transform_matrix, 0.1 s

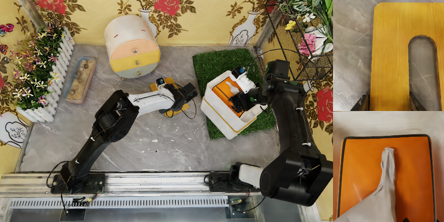R 291 -307 188, 43 31 -85, 57 -82 -1, 79. L 372 -28 14, 51 25 -83, 43 -90 0, 48. Camera -103 -20 846, 46 -2 -89, -1 -100 2
right matrix: 0.698 0.573 0.429 0.291 0.484 -0.819 0.308 -0.307 0.528 -0.007 -0.849 0.188; gripper: 0.079
left matrix: 0.745 0.432 0.509 0.372 0.355 -0.902 0.245 -0.028 0.565 -0.002 -0.825 0.014; gripper: 0.048

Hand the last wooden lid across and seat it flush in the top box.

right matrix: 0.689 0.580 0.434 0.288 0.489 -0.814 0.313 -0.306 0.535 -0.003 -0.845 0.187; gripper: 0.093
left matrix: 0.750 0.432 0.502 0.370 0.356 -0.902 0.244 -0.027 0.558 -0.004 -0.830 0.010; gripper: 0.030
